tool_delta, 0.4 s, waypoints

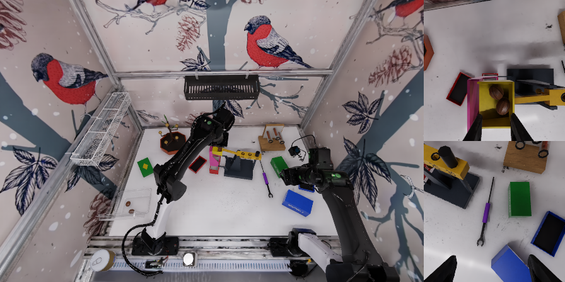R 329 684 373, -15 82 55, 97 0 26, 76. L 15 658 532, 8 89 45, 99 0 -17, 28. Camera 899, -2 77 64, 100 2 0

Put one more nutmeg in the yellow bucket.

R500500500500500500499 L499480494500500500499
